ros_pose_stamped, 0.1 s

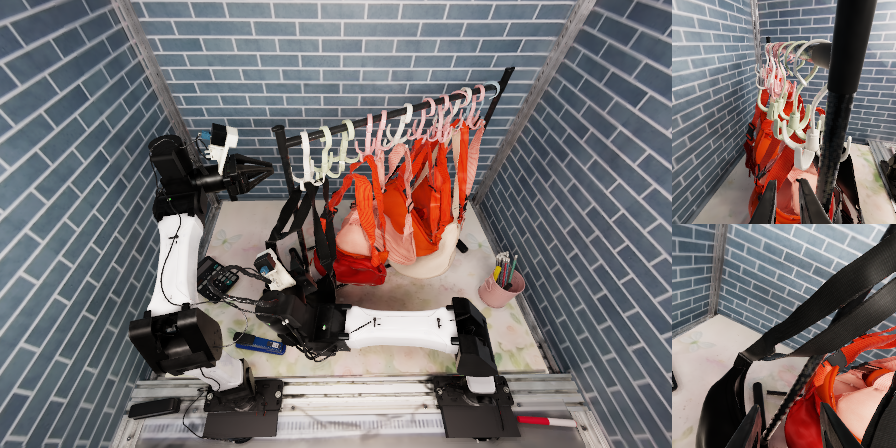R 230 178 320, 97 21 -14, 24 -90 37, 39. L 367 213 487, 28 -96 0, -96 -28 1, 17. Camera -124 72 881, 64 -2 -77, -2 -100 1
right_pose: {position: {x: 0.2296, y: 0.1778, z: 0.3197}, orientation: {x: 0.720, y: 0.221, z: 0.655, w: 0.057}}
right_gripper: {position: 0.0391}
left_pose: {position: {x: 0.3666, y: 0.2129, z: 0.4874}, orientation: {x: 0.567, y: -0.424, z: 0.562, w: 0.427}}
left_gripper: {position: 0.0165}

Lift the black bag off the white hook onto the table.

right_pose: {position: {x: 0.2437, y: 0.1478, z: 0.3699}, orientation: {x: 0.702, y: 0.127, z: 0.696, w: 0.082}}
right_gripper: {position: 0.0401}
left_pose: {position: {x: 0.3660, y: 0.2063, z: 0.4836}, orientation: {x: 0.563, y: -0.428, z: 0.556, w: 0.437}}
left_gripper: {position: 0.0170}
